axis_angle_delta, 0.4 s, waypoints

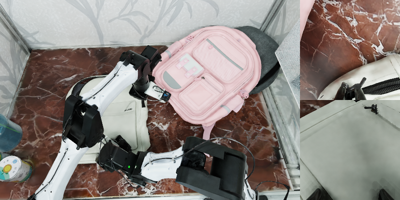R 217 142 30, 53 57 -63, 73 -68 -1, 72. L 432 -7 45, 11 -7 -99, -87 47 -13, 12. Camera -7 -26 789, 48 0 -87, -4 -100 -2

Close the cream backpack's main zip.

right position: -0.5 -0.2 -0.6; rotation: -0.83 0.42 0.36 1.7; gripper: 7.2
left position: 1.9 0.7 -0.2; rotation: -0.20 -0.19 0.96 7.5; gripper: 0.7
